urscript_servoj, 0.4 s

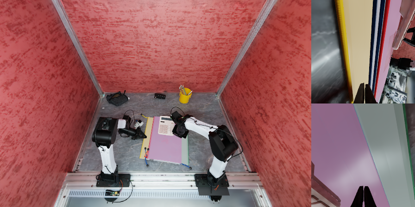R joints 33 105 69 -51 1 61, 285 -126 37, 6 0 -100, -47 -88 -3, 0. L joints -6 116 57 -34 61 4, 282 124 19, -13 -87 -48, -6 -48 88, 0. Camera -110 50 921, 62 -1 -78, 0 -100 1
servoj([0.5751, 1.8333, 1.2129, -0.8871, 0.0166, 1.0644]) # right
rq_move(255) # right
servoj([-0.1041, 2.0306, 0.9862, -0.5917, 1.0729, 0.0620]) # left
rq_move(255) # left

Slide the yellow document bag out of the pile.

servoj([0.5757, 1.8550, 1.1909, -0.8650, -0.0187, 1.0580]) # right
servoj([-0.0886, 2.0176, 0.9863, -0.6067, 1.1149, 0.0514]) # left
